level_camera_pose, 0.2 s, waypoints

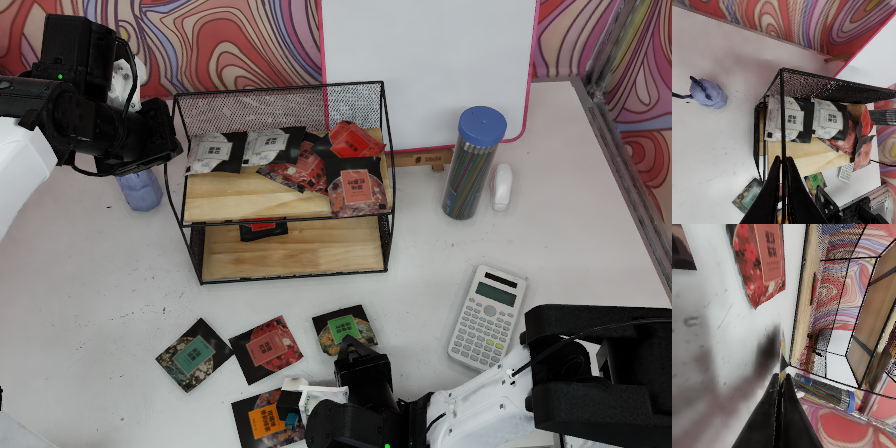R 17 750 313, -23 39 89, -11 -92 38, 4. L -215 549 501, 29 80 53, 93 -37 6, 4. Camera 790, 0 82 57, 100 1 0
R504688328477539589489408538004 L446637375529580553593463506004

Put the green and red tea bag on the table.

R504687328477539589489408537000 L446638375529581551593463506000
